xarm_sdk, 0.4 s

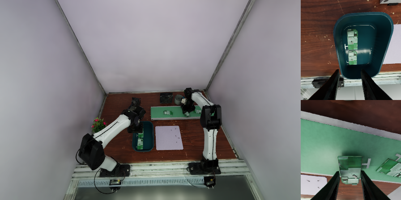R 433 -274 56, -3 0 -100, 20 -98 0, 44. L 229 153 136, 5 -1 -100, -4 -100 1, 47. Camera -106 35 898, 64 1 -77, -2 -100 -3
right.set_servo_cartesian([433.3, -273.7, 56.4, -179.8, 1.9, 11.3])
right.set_gripper_position(430)
left.set_servo_cartesian([229.4, 153.4, 135.6, 179.3, -3.1, -2.1])
left.set_gripper_position(464)

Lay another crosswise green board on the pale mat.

right.set_servo_cartesian([393.5, -229.2, 89.0, -180.2, -0.1, 8.3])
right.set_gripper_position(411)
left.set_servo_cartesian([281.7, 181.5, 153.7, 178.3, -13.9, -8.6])
left.set_gripper_position(471)
